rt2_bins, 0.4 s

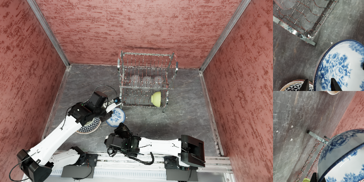R 181 63 149, 80 26 -54, 38 47 79, 4. L 245 127 209, 41 -36 -84, -82 -54 -17, 29. Camera -81 -11 991, 51 -1 -86, 3 -100 3

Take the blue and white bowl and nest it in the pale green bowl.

0 128 128 128 127 127 128 255 128 128 128 128 129 128 196
